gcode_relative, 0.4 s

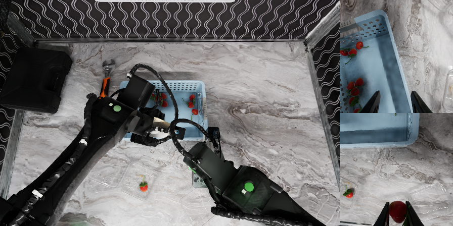R 230 -80 136, 28 11 -95, 0 -99 -11, 23. L 337 45 126, 1 -45 -89, -95 26 -14, 44. Camera 179 29 772, 32 -2 -95, -1 -100 2

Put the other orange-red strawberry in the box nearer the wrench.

T1 G91 G1 X-50.4 Y23.5 Z-5.8 A-0.1 B1.1 C0.0 S17.9
T2 G91 G1 X37.2 Y-40.6 Z-4.0 A-1.0 B-1.7 C2.5 S43.9
